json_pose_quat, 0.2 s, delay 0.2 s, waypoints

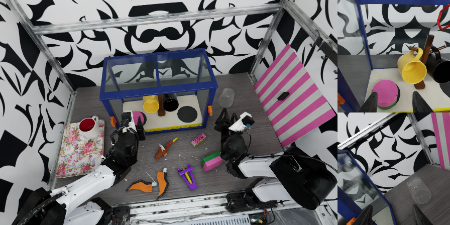R 325 -259 211, 95 -29 7, -22 -84 -50, 52. L 338 153 217, 98 -7 -17, -6 -100 2, 43. Camera -93 30 889, 56 -4 -83, -10 -99 -3
{"right": {"position": [0.325, -0.259, 0.211], "rotation": [0.082, -0.624, 0.272, -0.728], "gripper": 0.052}, "left": {"position": [0.338, 0.153, 0.217], "rotation": [0.028, 0.765, -0.018, 0.643], "gripper": 0.043}}

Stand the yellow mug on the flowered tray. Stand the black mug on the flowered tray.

{"right": {"position": [0.308, -0.141, 0.167], "rotation": [0.102, -0.703, 0.150, -0.688], "gripper": 0.042}, "left": {"position": [0.403, 0.116, 0.164], "rotation": [0.033, 0.730, 0.036, 0.681], "gripper": 0.042}}
